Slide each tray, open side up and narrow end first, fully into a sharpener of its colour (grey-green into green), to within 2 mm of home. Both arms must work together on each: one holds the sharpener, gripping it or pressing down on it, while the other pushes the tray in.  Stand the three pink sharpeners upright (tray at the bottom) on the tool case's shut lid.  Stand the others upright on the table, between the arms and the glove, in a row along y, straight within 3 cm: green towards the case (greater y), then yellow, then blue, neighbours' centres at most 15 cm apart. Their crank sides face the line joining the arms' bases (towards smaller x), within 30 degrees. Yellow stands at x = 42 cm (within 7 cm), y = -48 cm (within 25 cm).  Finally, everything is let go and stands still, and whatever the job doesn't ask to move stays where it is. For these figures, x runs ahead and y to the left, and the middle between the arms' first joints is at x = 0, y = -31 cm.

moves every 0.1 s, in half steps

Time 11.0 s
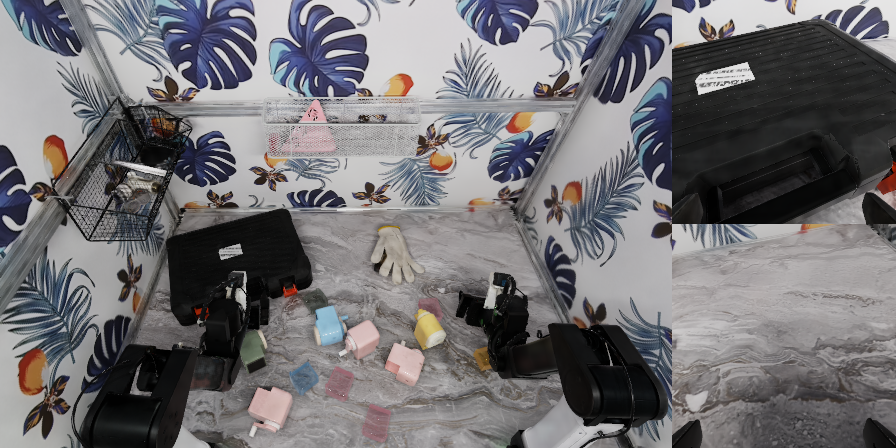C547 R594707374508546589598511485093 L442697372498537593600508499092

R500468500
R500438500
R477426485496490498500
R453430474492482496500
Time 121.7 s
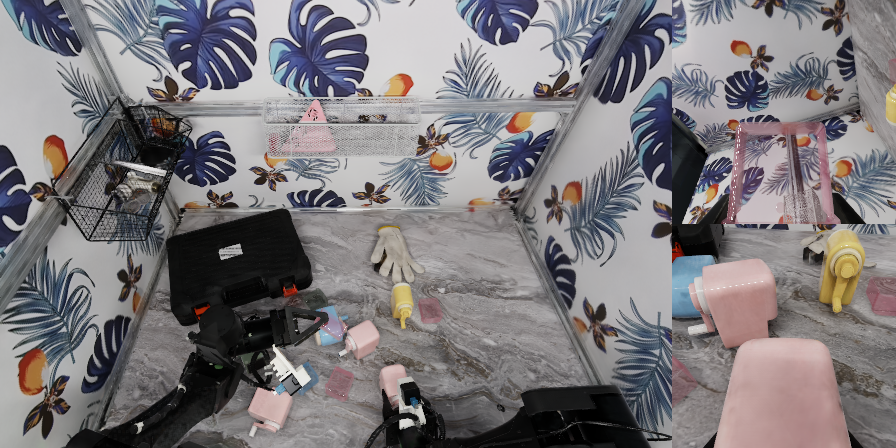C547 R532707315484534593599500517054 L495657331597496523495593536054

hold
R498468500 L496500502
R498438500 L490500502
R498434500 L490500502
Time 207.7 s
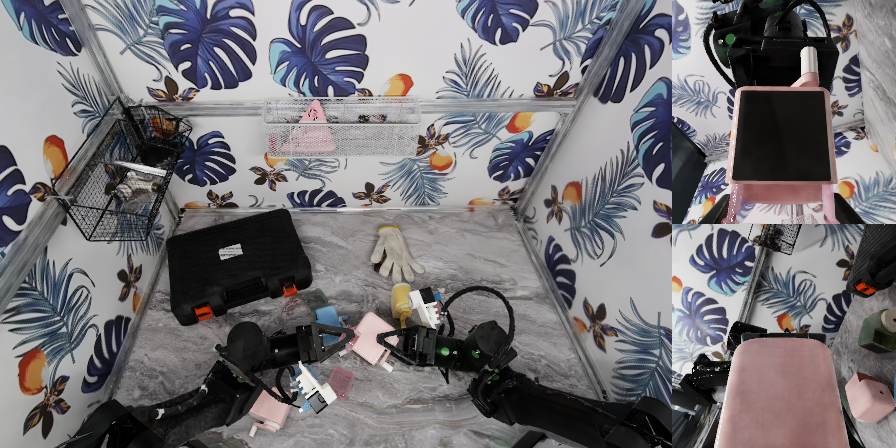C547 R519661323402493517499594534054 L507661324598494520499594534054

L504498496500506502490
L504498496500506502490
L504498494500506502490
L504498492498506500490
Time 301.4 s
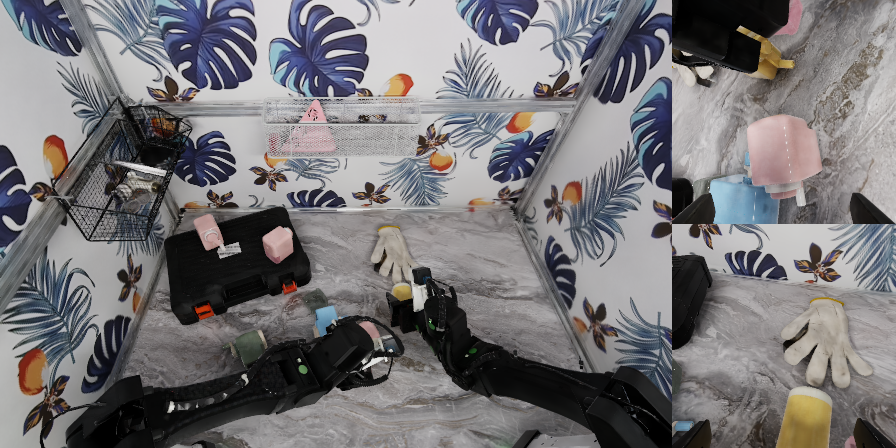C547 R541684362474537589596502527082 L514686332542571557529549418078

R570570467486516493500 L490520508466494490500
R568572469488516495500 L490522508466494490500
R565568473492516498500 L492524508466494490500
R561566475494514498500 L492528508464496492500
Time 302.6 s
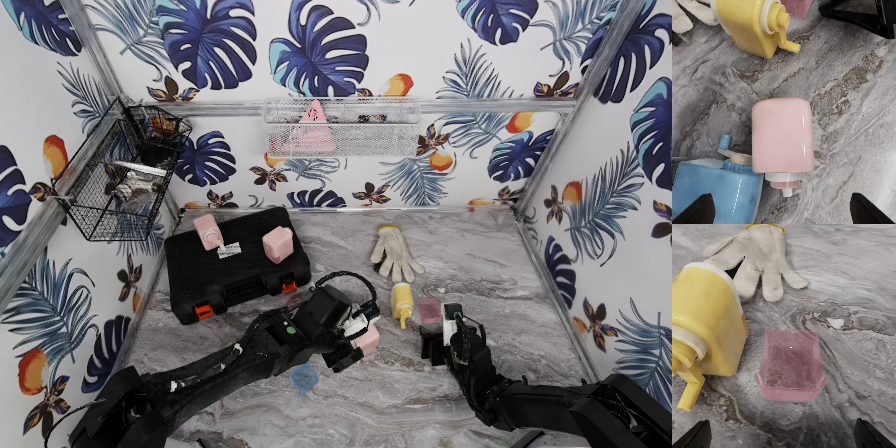C547 R562705352490546588599499512082 L508688338546580538545516412078

R506516498 L498522502484500499500
R506516498 L496522506480500499500
R504514498 L494522510476498497500
R504516498 L494524508474498497500
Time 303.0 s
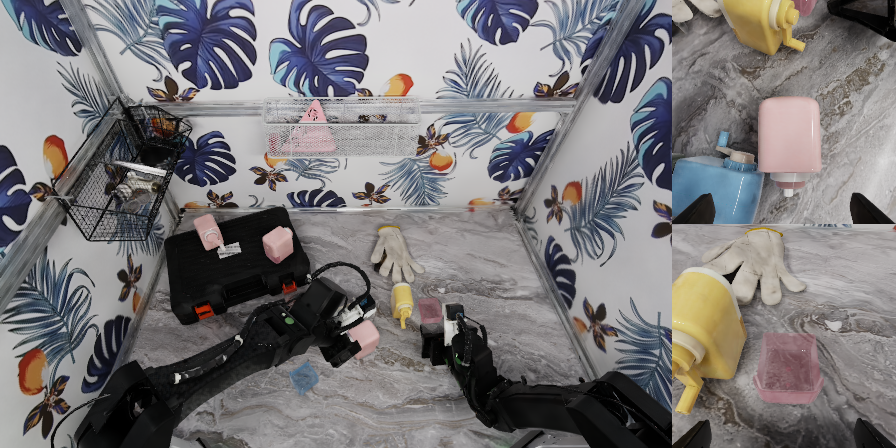C547 R563705352490545589599500512082 L507688340548581534548508412078

R504518496494502498500 L496524500478500497500
R502518496494500498500 L498524494482502499500
R502516496494500498500 L502522490488504501500
R502512496 L502520492492504502500
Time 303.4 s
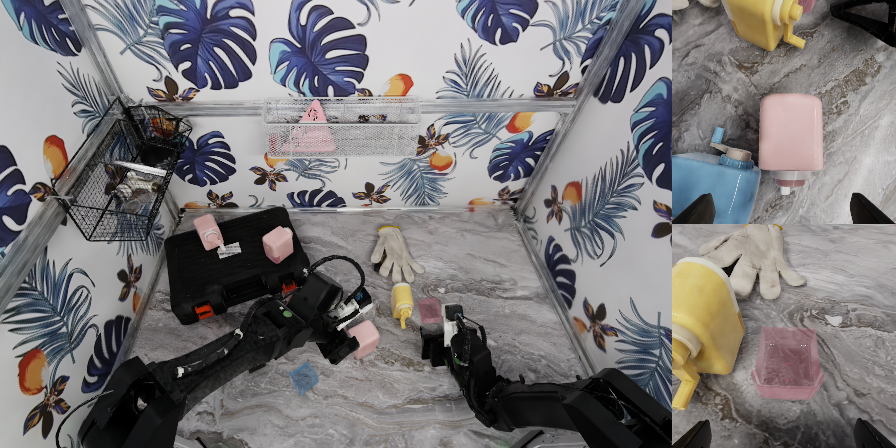C547 R563707352490546588599499511082 L507689341549582530549502413078

R502506498 L502518494494504504500
R502504498 L502518496494504504500
L502516498496504504500
L500510498
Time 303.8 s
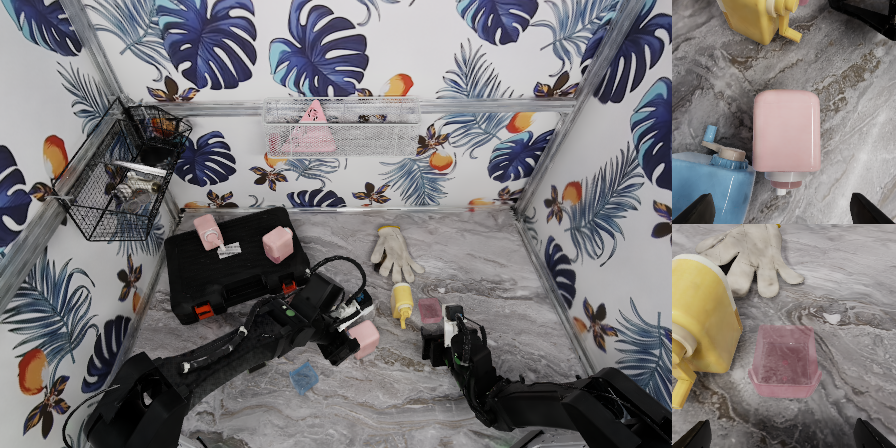C547 R563707352491547588599499511082 L507691340549583527548500413078

hold
hold
hold
R497514520498504500500 L512520507502500500500
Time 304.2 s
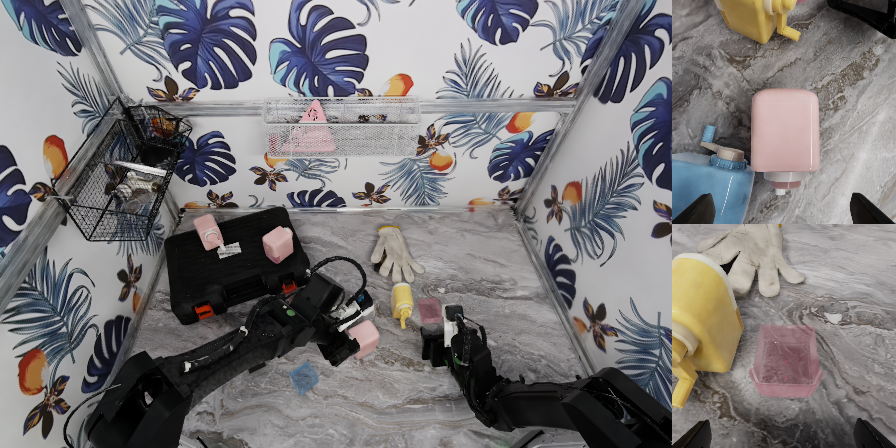C547 R563707351490547588599500511082 L507691340549583526548500412078

R496522536498510500500 L522536509
R496518542502510500500 L523540511502498498500
R492494550512508505500 L523540511
R494478552516506507500 L520536509
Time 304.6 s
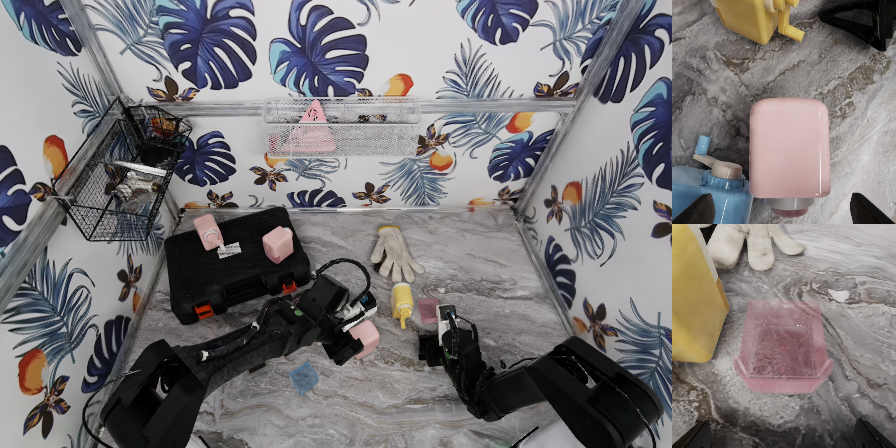C547 R563715354494553585600497509082 L510696342549583526547500412078

R494480550516504507500 L518536507
R492482546514502505500 L514536505
R490486538512500505500 L512530503
R488486533512500503500 L510528502
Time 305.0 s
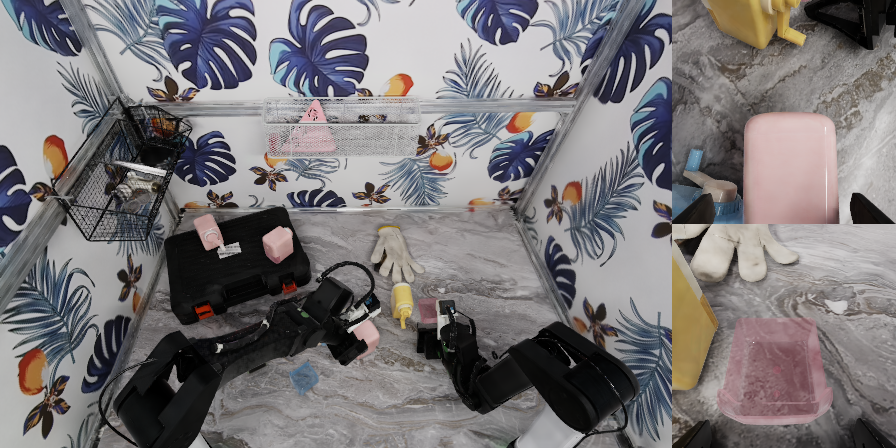C547 R564716359495551586600499506082 L512700344550583527547500412078

R488486533510500502500 L508528502
R488488531510498502500 L506530502
R493488530510498502500 L506530500
R493488524508498500500 L504524496
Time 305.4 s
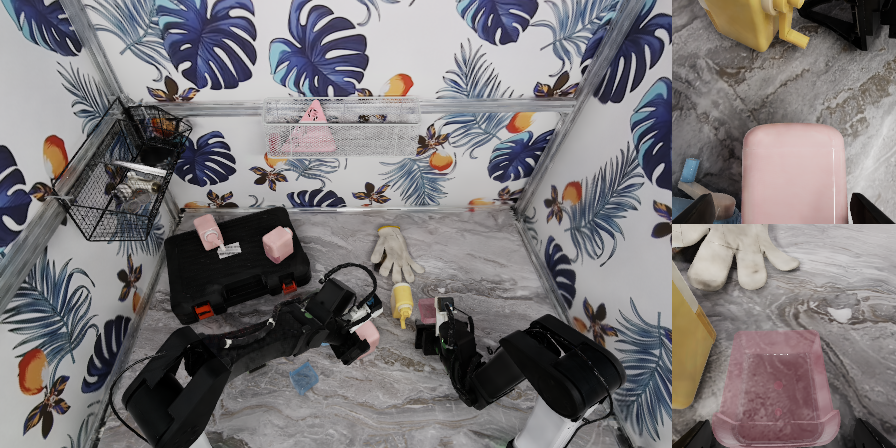C547 R563717361495550586600500506082 L514702345550582527547500412078

R493488520508498500500 L500518494
R491488516506498498500 L498516494
R493488514506498498500 L496516494
R493488514506498498500 L496516494
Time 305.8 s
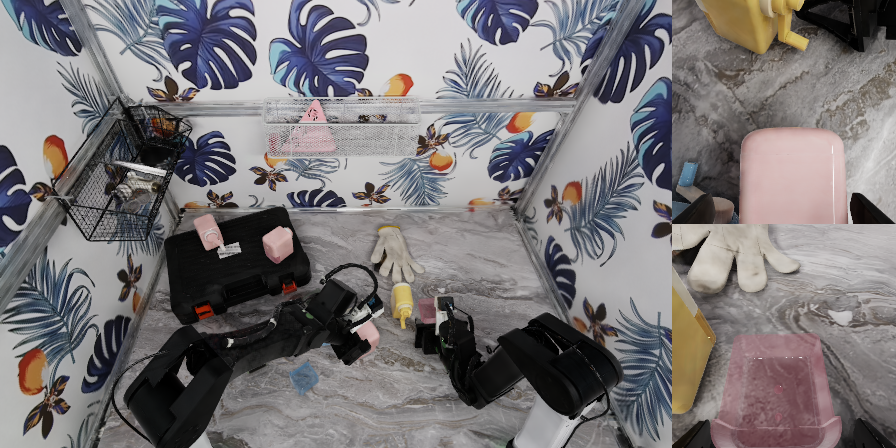C547 R563716362495550587600500506082 L514702345550582527547501412078

R493488514506498498500 L496516494
R493490512 L496514494
R496492508 L498508498
R498496504
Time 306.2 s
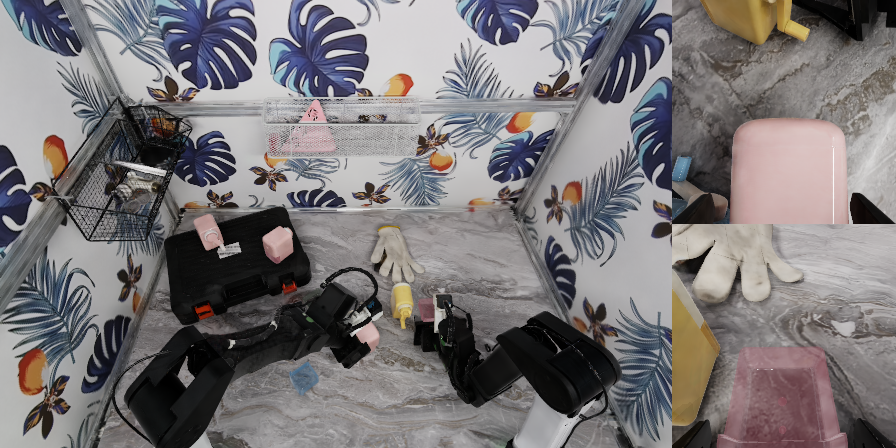C547 R562715363494548588600499507082 L513704344549583528549501413078

hold
hold
hold
hold
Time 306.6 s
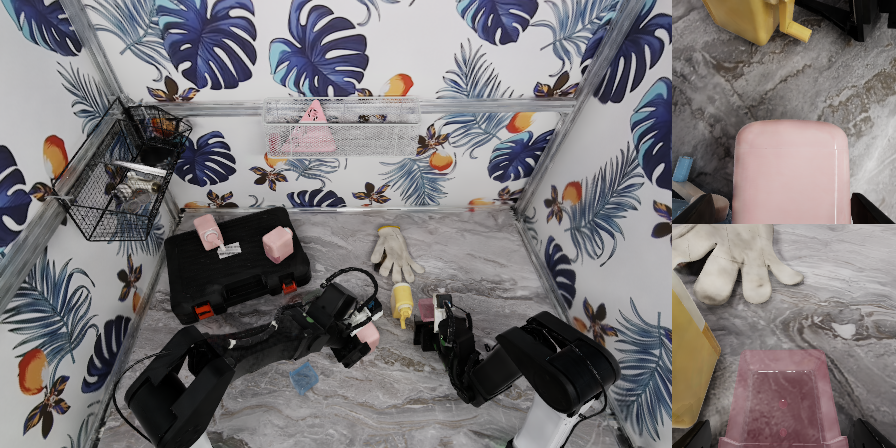C547 R562715363494547588600499507082 L514704344549583528549501413078

R500500500500500500460 L500500498498500500460
R502500500500500500460 L500500500500500500460
R500500500500500500460 L500500500500500500460
R500500500500500500460 L500500500500500500460
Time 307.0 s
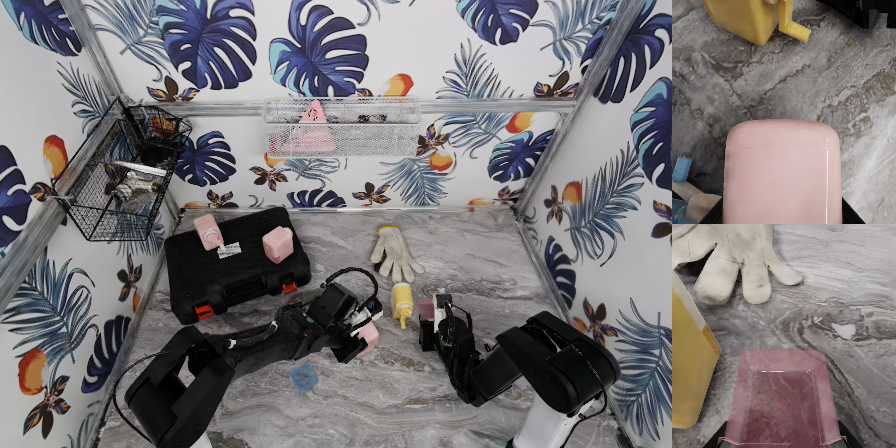C547 R562715364494547588600499507054 L514704344549583528549501413054

R500500498500500500460 L500500500500500500460
R500500500500500500460 L500500500500500500460
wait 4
R500466500 L500468500
R500430500 L500436500
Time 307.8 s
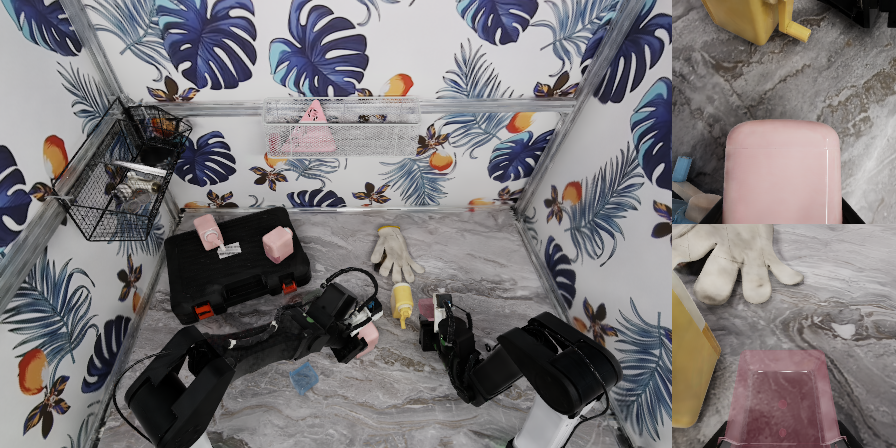C547 R562713364494547588600499507054 L513704344548583527549500413054

R498388498500498500490 L496414504500512500490
R494370494498494500490 L493392512502522496490
R491402480488484495490 L495398514504534492490
R486442467479474489490 L487416513504538492490
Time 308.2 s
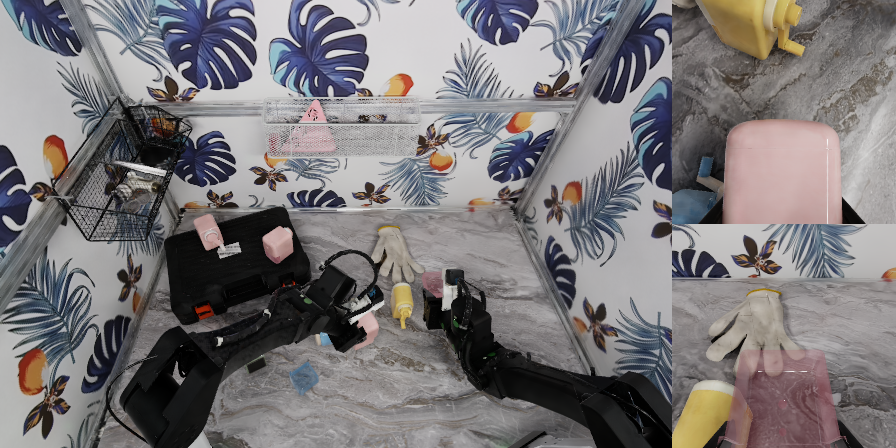C547 R560687366489537592599503510054 L513695346549584522542500409054

R482478461475468487490 L488440505504540492490
R474488459477460487490 L488448499502548492490
R464482458483452489490 L492448504502554492490
R456486460486446493490 L492446510502558490490
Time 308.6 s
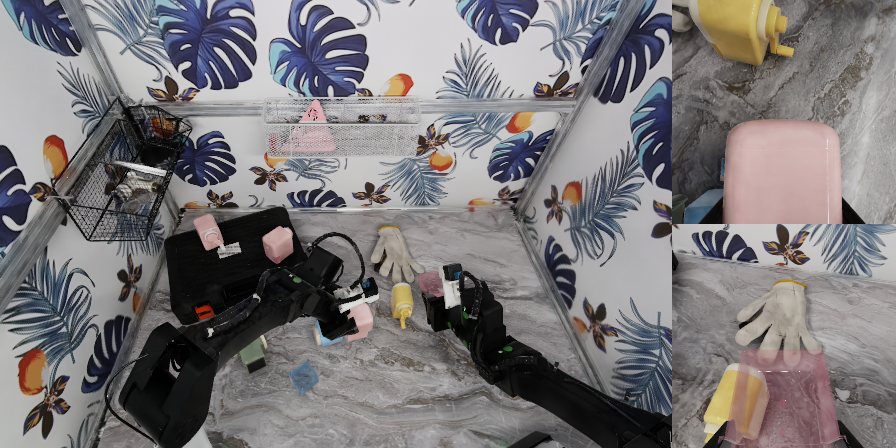C547 R557682362476545586596499527054 L510689349553583513525499403054

R450490460490442496490 L492452508500560490490
R446500459492440496490 L488456499498562490490
R444500457494438498490 L486456495498564490490
R442492459496438500490 L484454493496564490490
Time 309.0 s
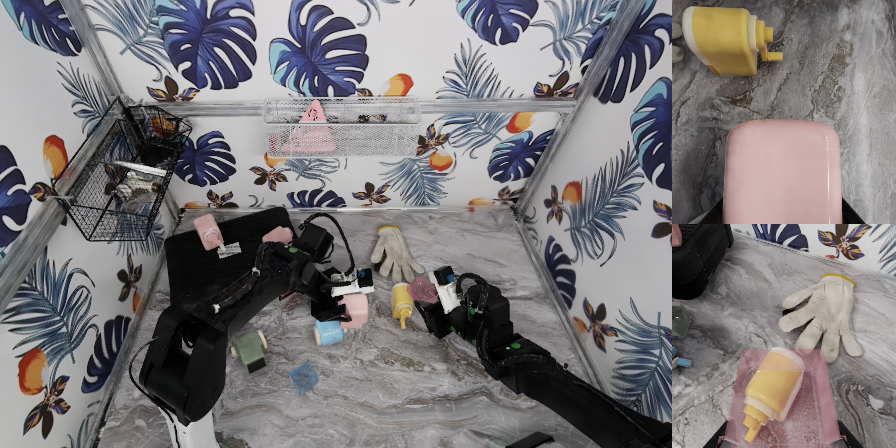C547 R552683358459549577588499548054 L508686353556583501503500400054

R444488459498438500490 L482452491496564490490
R442492459498438500490 L487462481494548490490
R444504457496436500490 L491472472492532492490
R444512455496436500490 L496478464492518492490
